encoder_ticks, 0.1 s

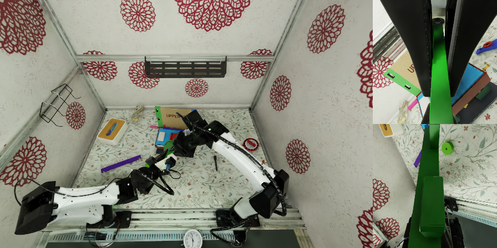R joints 39 86 89 -61 -31 73, 223 -6 276, 5 69 -72, -37 -66 -65, 8. L joints -68 68 29 31 -42 35, 232 27 238, 90 -43 -9, -37 -66 -66, 8. Camera -130 -64 879, 64 0 -77, -1 -100 0
2492,3026,3056,1357,1691,2875,8,1276,2819,2376,2399,1567,2449,8

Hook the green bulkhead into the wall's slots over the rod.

2492,3026,3056,1357,1692,2875,28,1276,2820,2374,2403,1567,2449,0
